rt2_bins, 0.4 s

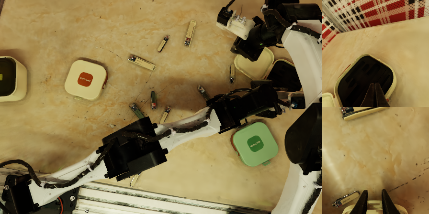R 490 -168 49, 11 31 -94, 92 -38 -2, 21. L 383 -316 33, 49 -78 -39, -85 -34 -39, 0. Camera 150 0 767, 18 3 -98, 16 -99 0

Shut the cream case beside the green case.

0 119 111 158 124 129 128 204 128 128 128 126 128 128 255
